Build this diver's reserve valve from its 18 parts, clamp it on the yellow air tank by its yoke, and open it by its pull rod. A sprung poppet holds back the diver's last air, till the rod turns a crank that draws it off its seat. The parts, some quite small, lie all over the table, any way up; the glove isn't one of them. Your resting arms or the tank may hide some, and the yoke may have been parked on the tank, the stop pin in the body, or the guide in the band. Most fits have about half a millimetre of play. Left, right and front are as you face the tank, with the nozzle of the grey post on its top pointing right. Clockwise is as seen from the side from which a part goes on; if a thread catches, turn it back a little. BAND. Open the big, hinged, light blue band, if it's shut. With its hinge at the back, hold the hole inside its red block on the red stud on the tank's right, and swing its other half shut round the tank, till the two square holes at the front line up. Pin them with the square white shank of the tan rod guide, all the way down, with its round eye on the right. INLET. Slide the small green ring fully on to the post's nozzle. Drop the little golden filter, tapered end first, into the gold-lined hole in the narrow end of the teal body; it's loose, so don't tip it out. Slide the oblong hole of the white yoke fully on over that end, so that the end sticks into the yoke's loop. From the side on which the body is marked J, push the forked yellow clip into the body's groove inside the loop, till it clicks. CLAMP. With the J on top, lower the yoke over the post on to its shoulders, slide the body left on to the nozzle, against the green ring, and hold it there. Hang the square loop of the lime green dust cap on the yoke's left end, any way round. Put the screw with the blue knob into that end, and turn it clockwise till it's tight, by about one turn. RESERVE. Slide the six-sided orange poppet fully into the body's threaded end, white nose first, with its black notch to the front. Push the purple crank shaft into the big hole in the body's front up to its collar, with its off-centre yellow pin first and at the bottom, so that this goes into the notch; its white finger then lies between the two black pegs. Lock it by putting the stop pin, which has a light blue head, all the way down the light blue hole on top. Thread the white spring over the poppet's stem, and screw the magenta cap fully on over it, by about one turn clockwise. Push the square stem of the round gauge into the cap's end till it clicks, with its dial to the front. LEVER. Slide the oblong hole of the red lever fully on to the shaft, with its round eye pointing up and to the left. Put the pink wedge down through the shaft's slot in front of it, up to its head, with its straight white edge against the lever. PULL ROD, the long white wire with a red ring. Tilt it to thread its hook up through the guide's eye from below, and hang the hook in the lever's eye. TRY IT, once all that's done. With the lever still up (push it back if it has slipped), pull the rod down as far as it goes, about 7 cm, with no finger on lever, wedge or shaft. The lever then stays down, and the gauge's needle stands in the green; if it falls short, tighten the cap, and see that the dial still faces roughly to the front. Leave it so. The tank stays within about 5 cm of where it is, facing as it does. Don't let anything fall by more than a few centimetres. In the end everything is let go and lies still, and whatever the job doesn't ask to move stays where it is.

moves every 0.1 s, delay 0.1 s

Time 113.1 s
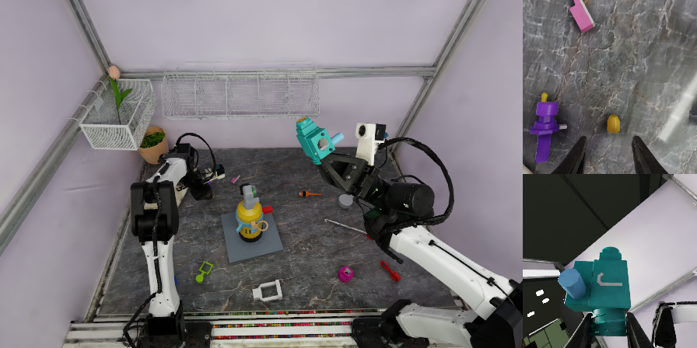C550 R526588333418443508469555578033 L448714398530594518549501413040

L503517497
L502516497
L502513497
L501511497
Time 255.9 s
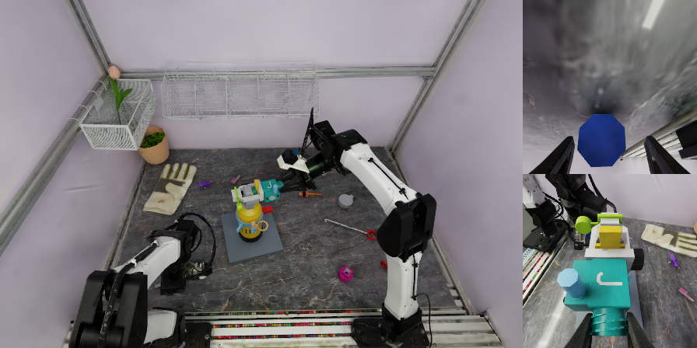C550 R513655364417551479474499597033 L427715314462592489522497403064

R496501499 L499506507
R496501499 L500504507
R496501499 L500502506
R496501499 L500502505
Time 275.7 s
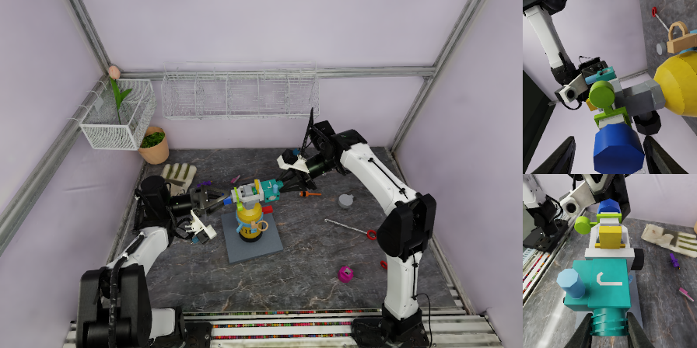C550 R513656364417551479474499597033 L478653355597503524490595530062

R496500499 L499509499444497486500
R496500499 L499507500433497483500
R496500499 L499508500426496482500
R496501499 L499507500423496481500
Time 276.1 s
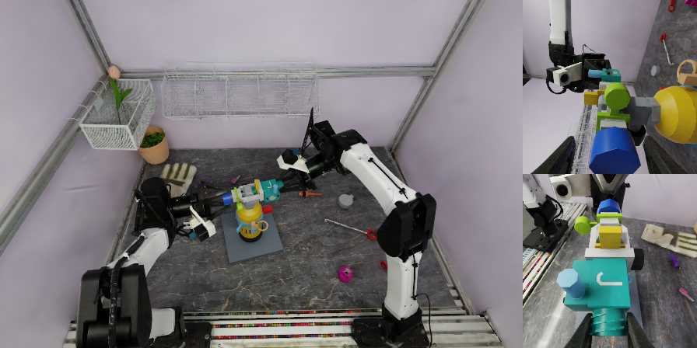C550 R513656364417551479474499597033 L478654355597502524502598482062

R496500499 L499507500421495480500
R496500499 L498507501420495480500
R496500499 L498506501420495480500
R496500499 L498505501421495479500
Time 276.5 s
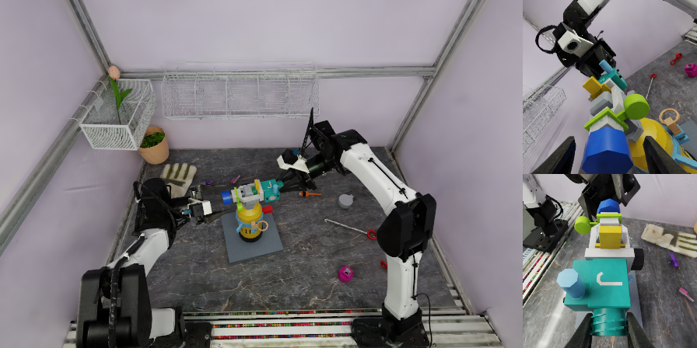C550 R513656364417551479474499597033 L478655355597502524518560422062

R496500499 L498505501421495479500
R496500499 L498505501421494479500
R496500499 L499503502422494479500
R496500499 L499503502423494479500
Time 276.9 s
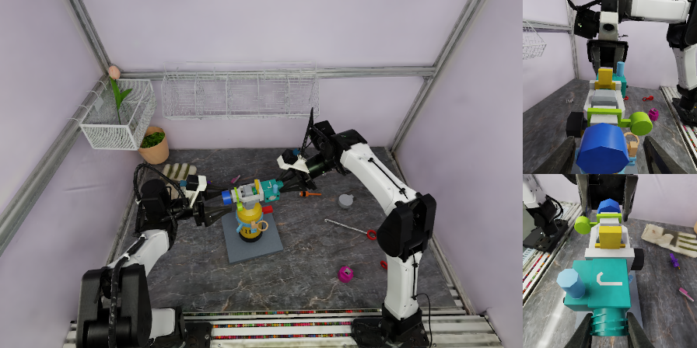C550 R513656364417551479474499597033 L478656354597502525525486404062

R496500499 L499502501424495479500
R496500499 L499502500425495478500
R496500499 L499501500425495478500
R496500499 L499501500426495478500
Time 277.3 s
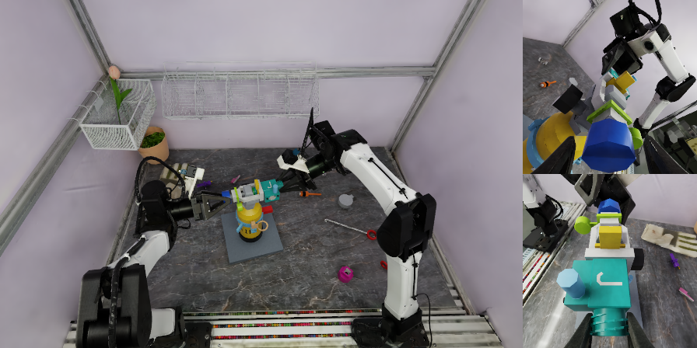C550 R513656364417551479474499597033 L478657354596502527518420442062

R496500499 L499499501427495478500
R496500499 L499498501435496480500
R496500499 L499498502443496483500
R496500499 L499497502457496487500
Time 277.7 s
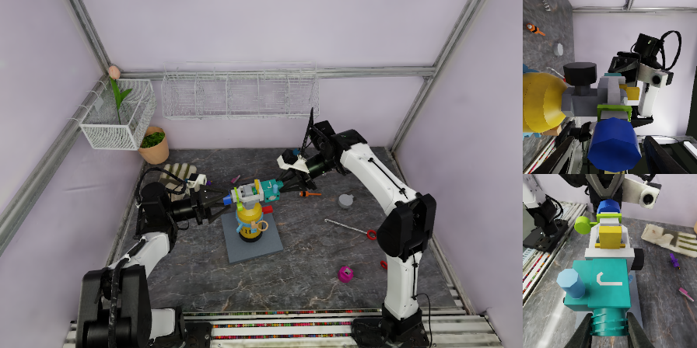C550 R513656364417551479474499597033 L478656354596502527500400508062

R496500499 L499496503468496490500
R496500499 L499497502480497494500
R496500499 L499498502489497497500
R496500499 L499498502496497499500
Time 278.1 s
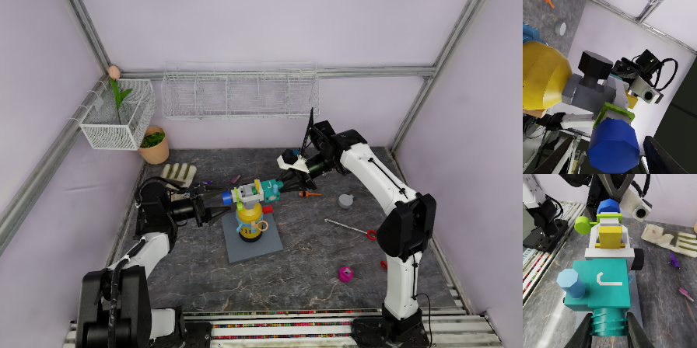C550 R513656364417551479474499597033 L478656354596502528490408539062

R496500499 L499498502
R496500499 L499498502
R496500499 L499498503
R496500499 L500499502
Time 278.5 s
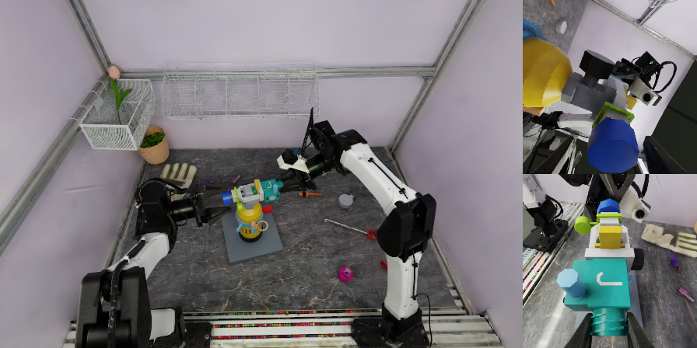C550 R513656364417551479474499597033 L478656354596502529489410541062

R496500499
R496500499
R496500499
R496500499
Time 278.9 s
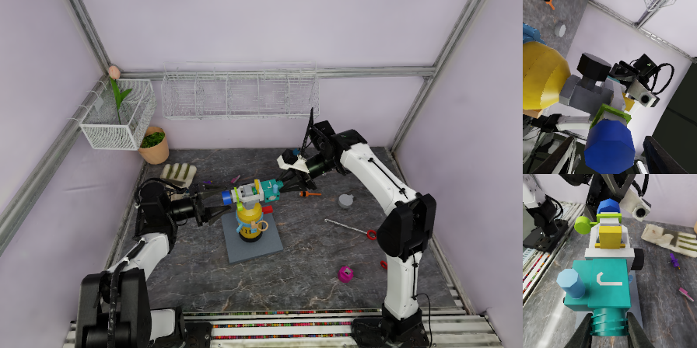C550 R513656364417551479474499597033 L478655355595502531489409541062

R496500499 L500500499500501500460
R496500499 L500500499500501500460
R496500499 L500500499500501500460
R496500499 L500500500500500500464
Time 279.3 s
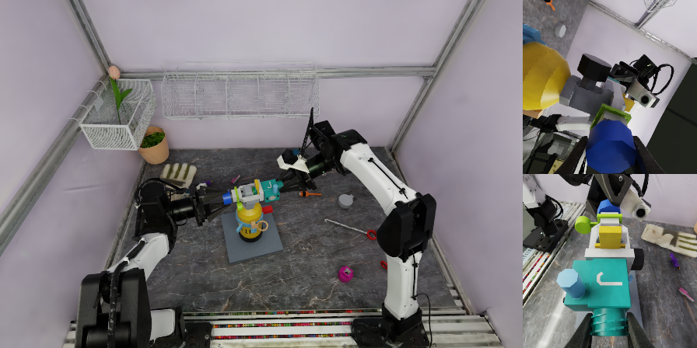C550 R513656364417551479474499597033 L478655355595502531488410541038

R496500499 L500500500500500500464
R496500499 L500500500500500500464
R496500499 L500500499507501502490
R496500499 L501501498514501504490
R496500499 L502501498525502507490
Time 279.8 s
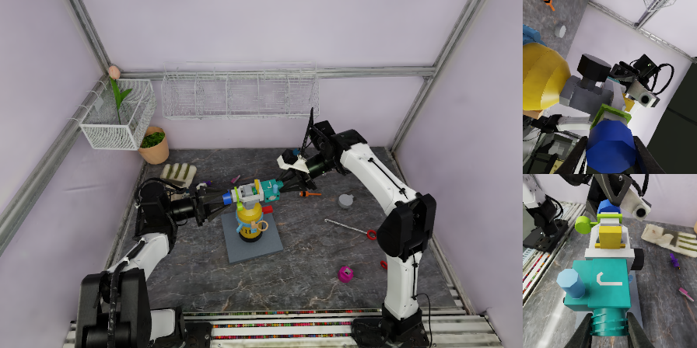C550 R513656364417551479474499597033 L478655355595502531489409539038

R496500499 L502501499532502509490
R496500499 L502501499538502510490
R496500499 L502502499541502511490
R496500499 L503501499543502512490
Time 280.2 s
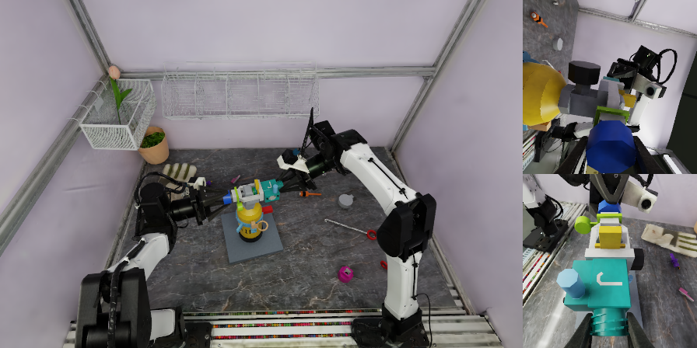C550 R513656364417551479474499597033 L478655355595501531497401514038

R496500499 L502501499544502512490
R496500499 L502502500544502512490
R496500499 L502502500545502512490
R496500499 L502501500545502512490
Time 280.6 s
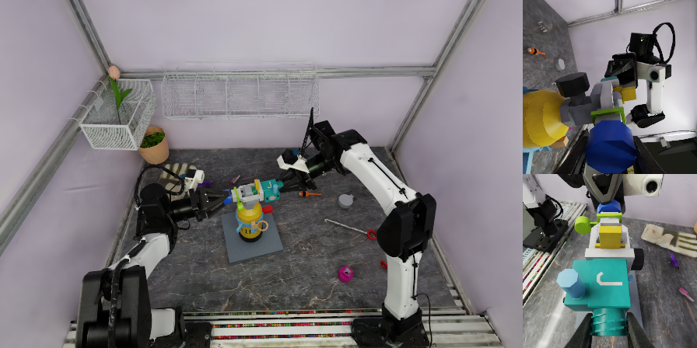C550 R513656364417551479474499597033 L478655355595501531508403476038

R496500499 L502501500545502512490
R496500499 L502501500545501512490
R496500499 L502501500545501512490
R496500499 L502501500545501512490
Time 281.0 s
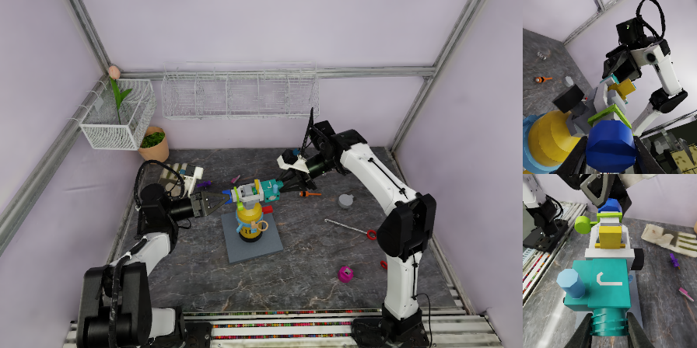C550 R513656364417551479474499597033 L478656355596500530518421442038

R496500499 L502501500545501512490
R496500499 L502501500545501512490
R496500499 L502501500546502512490
R496500499 L502501501547502512490
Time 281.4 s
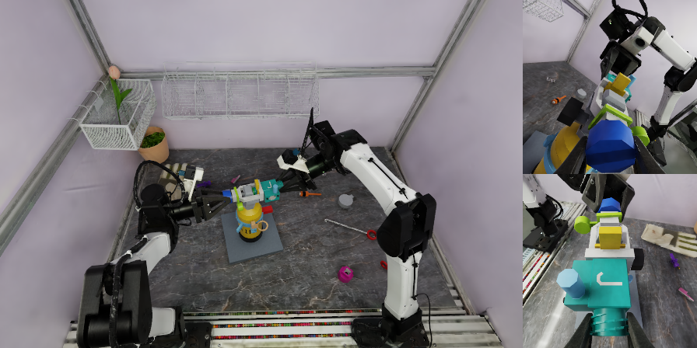C550 R513656364417551479474499597033 L478656356596499529524449417038

R496500499 L502500501548502512490
R496500499 L502500500547501512490
R496500499 L502500500546501512490
R496500499 L501500501547501513490
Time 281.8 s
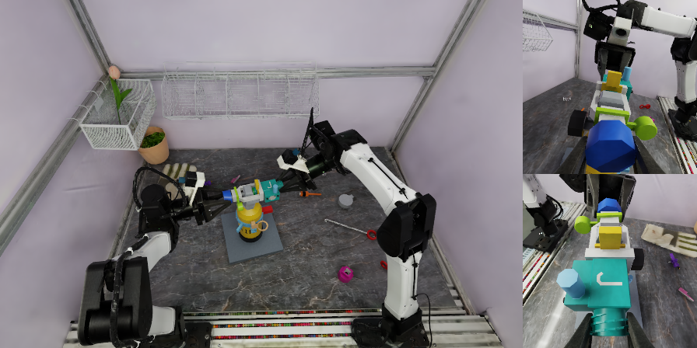C550 R513656364417551479474499597033 L478656356596499528527487405038

R496500499 L500500500500500500490
R496500499 L500500500500500500490
R496500499 L500500500497500499490
R496500499
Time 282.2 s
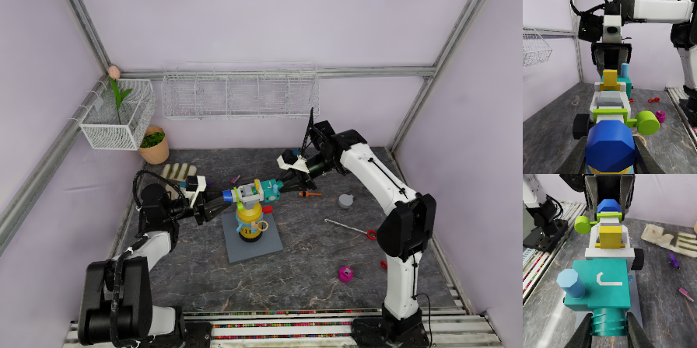C550 R513656364417551479474499597033 L478656356596499527527500404038

R496500499
R498501499500500500490 L500500500500500500526
R500501500 L500500500500500500526
R500501500500500500519 L491501494500501500523
R500501500500500500518 L481501488
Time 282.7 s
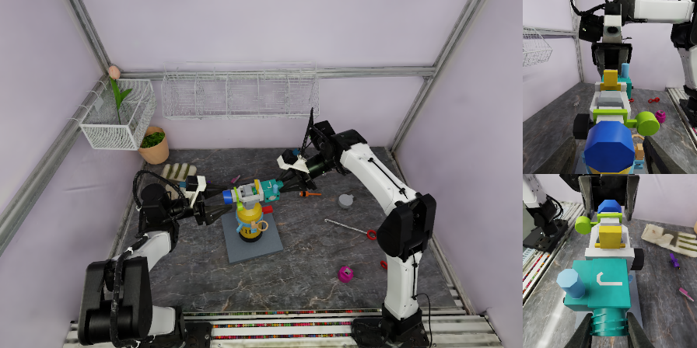C550 R513656364417551479474499597033 L478656356596499527527500404061

R512494499498500500517 L473503490498498499500
R528487499495500499500 L469505495496494499500
R539485506496501498500 L473506501493489499500
R548487513498503496500 L477506505491484499500
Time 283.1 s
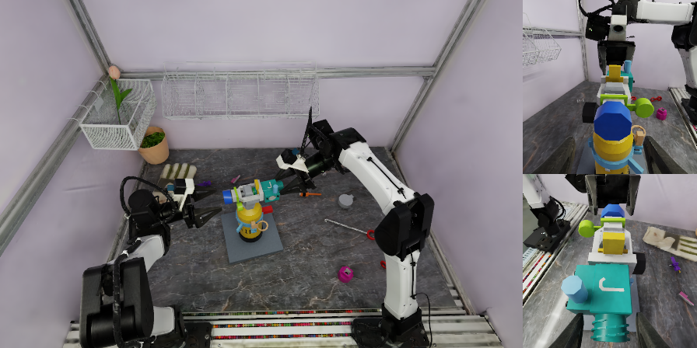C550 R513653364417551477472497596050 L469656355595499532532499405062

R550511525499507493486 L476509503490479502500
R545533532499508490486 L472515503488475504500
R548553539498510486493 L469523498486472507500
R554565545498512483500 L468531493484472508500
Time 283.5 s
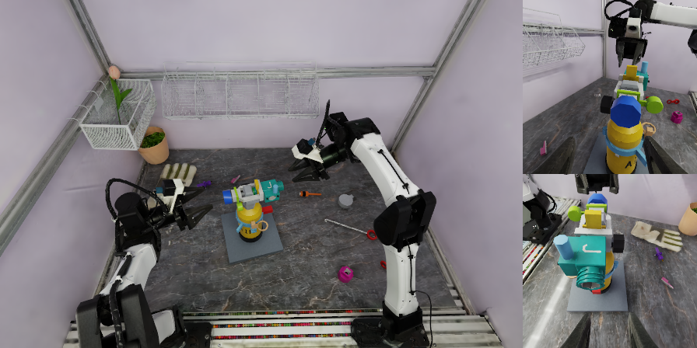C550 R524654373417553483477494597037 L461654355586503551551498414062

R562570546499513481500 L471537485483474510500
R569570546500513480500 L473541480482476511500
R572569543501512478500 L480536479485481511500
R574570540501512477500 L485529479488486510500
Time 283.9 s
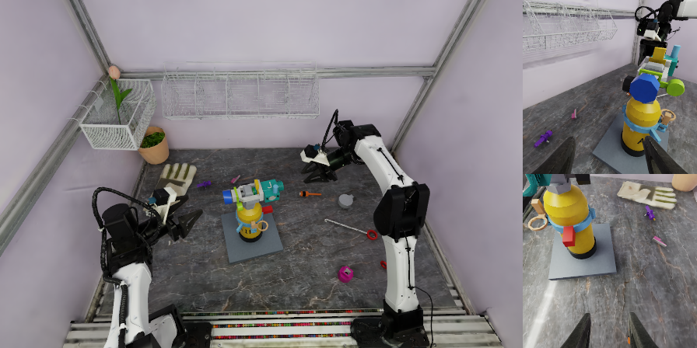C550 R538674387423564492487498599037 L452658351568516571572499431062

R569565534501510478500 L490524482490491508500
R566560530502509479500 L492520484491493506500
R551553521501508482500 L495515489493496504500
R538548514499507485500 L497509494495498502500
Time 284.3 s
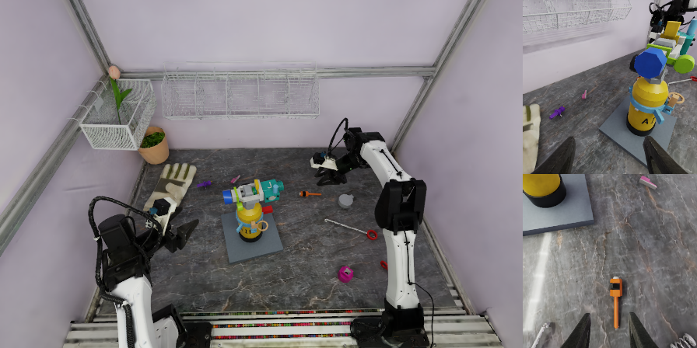C550 R554693399435576500496497600037 L449663345559526576579502439062

R525542504497505489500 L498506497497499501500
R517539499496504492500 L498503499
R515529496496503493500 L498501500
R514518496496503494500 L498501500
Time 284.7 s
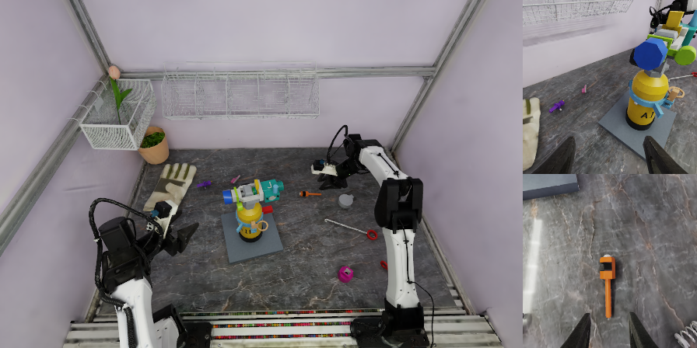C550 R558704401440580502498496600037 L449664344558529576579501439062

R515510497497503495500
R517507496496504496500
R518507495496504496500
R518507494495504496500
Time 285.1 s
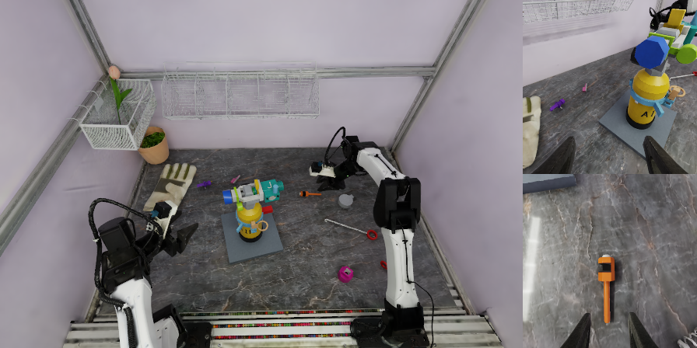C550 R557706402441581502498495600037 L449665344557530576580501440062

R515506494496503496500
R512502496497502497500
R509500496498501498500
R504498497
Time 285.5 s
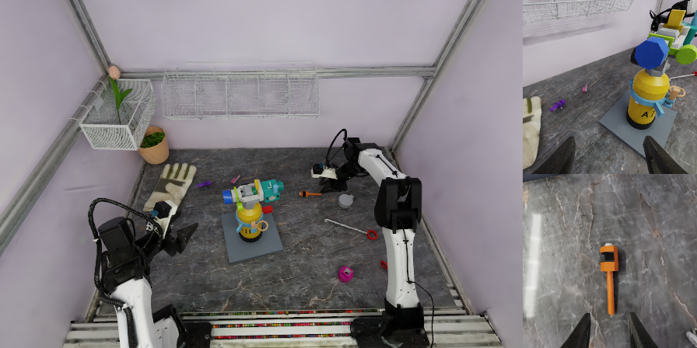C550 R560708401444583501500498600037 L449664344557530576580501440062

R500497498
R499497499
R499497500
R499497500
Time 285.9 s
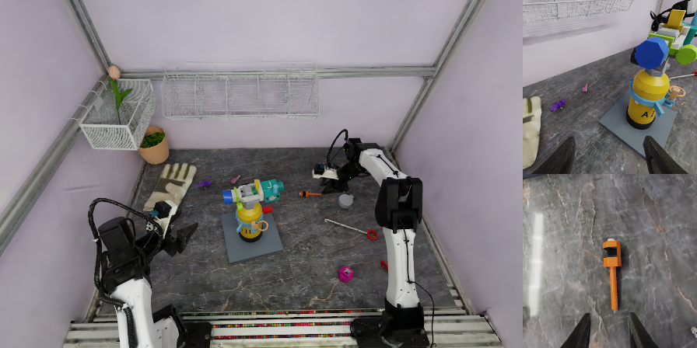C550 R561709400444583500500500600037 L449664344557530576580501440062

R499497501
R499497501
R499497501
R499497501
R499497501
R500497501
R500497501
R499497501
R499497501
R499497501
R500498501
R497503504501499503500
R494508506502497506500
R490513506502496507500
R488518506502496506500
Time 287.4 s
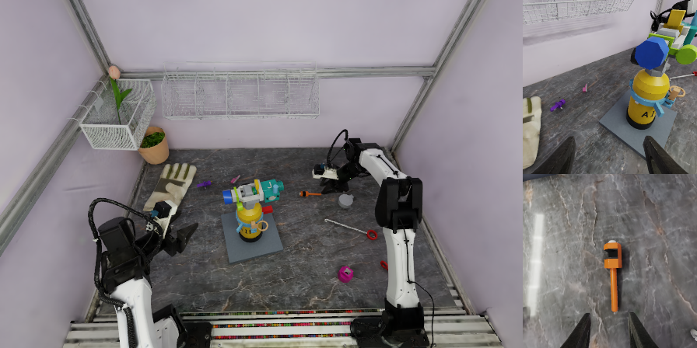C550 R560708400443582500499499600037 L449664344557530576580501440062

R489522505500497504500
R491525504499499503500
R492526502498499502500
R491525501498499502500
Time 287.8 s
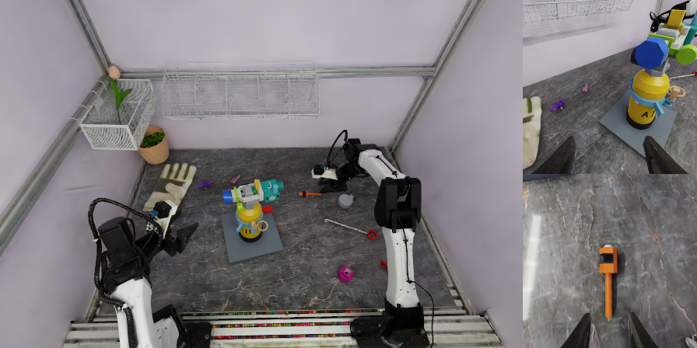C550 R559709402441581502497495600037 L449664344557530576580501440062

R490528498497499502500
R490530497496499502500
R490531497495500502500
R492527497496500502500
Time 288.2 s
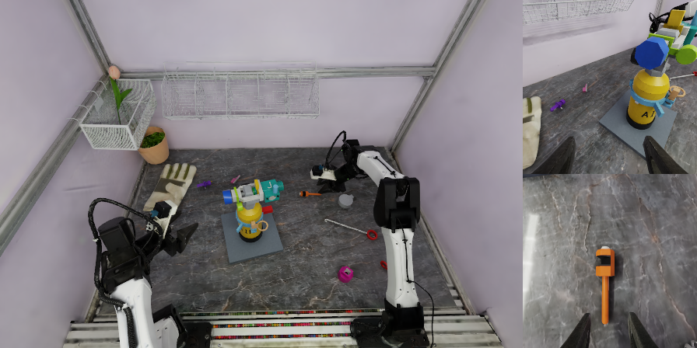C550 R558711402440580503496494600037 L449664344557530576580501440062

R493525496495500502500
R494522496495500501500
R494520497495500501500
R494520497495500501500
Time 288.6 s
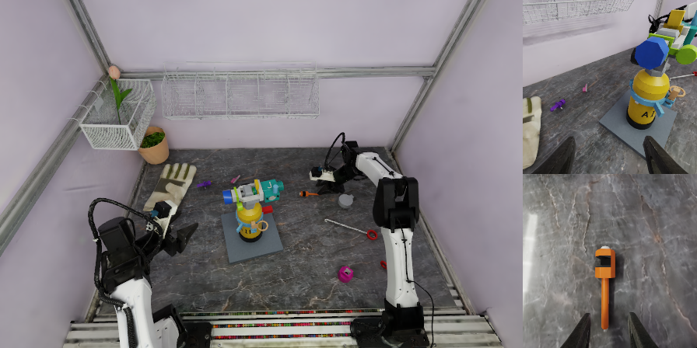C550 R558713403440580503496494600037 L449664344557530576580501440062

R494519497496500501500
R495516498497500501500
R497507500
R499502501
